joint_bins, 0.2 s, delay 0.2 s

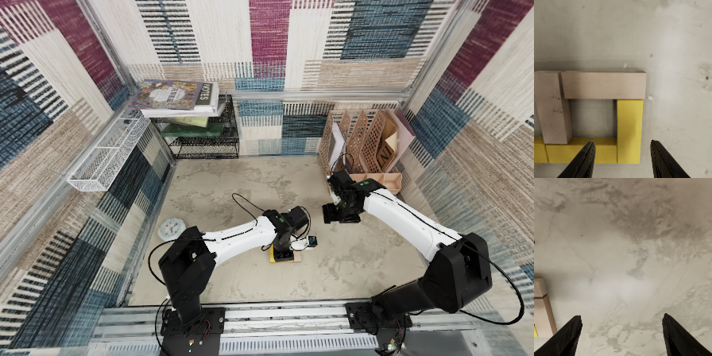R joints 21 89 71 -62 4 21, 296 -208 113, 16 -1 -99, 0 -100 1, 74. L joints -56 104 76 -52 5 34, 196 -10 61, 0 -19 -98, -100 -1 0, 52. Camera -43 58 797, 63 -1 -78, -3 -100 -1

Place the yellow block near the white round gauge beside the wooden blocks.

128 128 128 128 128 128 207 144 109 114 129 139 142 207
